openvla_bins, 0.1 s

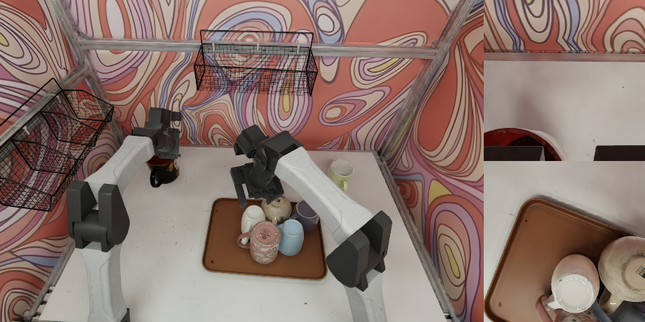R 40 124 728, -19 46 87, 94 -16 29, 74. L -245 -14 919, 1 0 100, 100 3 -1, 6. Camera 790, -1 -69 -72

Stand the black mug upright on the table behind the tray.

128 128 127 128 129 128 255 128 128 128 127 128 127 0
